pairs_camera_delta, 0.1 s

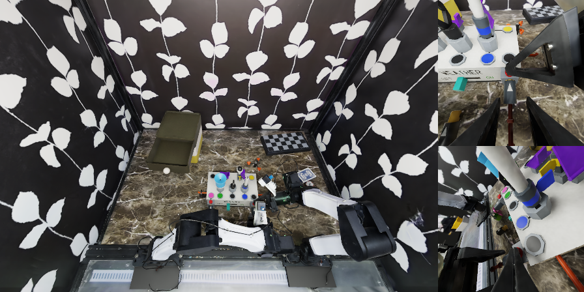R 169 256 813, -91 27 32, 29 -13 95, 0. L 164 312 797, 4 -24 97, 100 5 -3, 44. Camera 886, 1 -63 -77

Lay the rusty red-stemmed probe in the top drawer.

R: position x=+0 y=+5 z=+8 rotation rx=+0.8 ry=+0.4 rz=-0.4 | L: position x=-3 y=-1 z=+10 rotation rx=-0.6 ry=-0.5 rz=-0.4 grip=+1
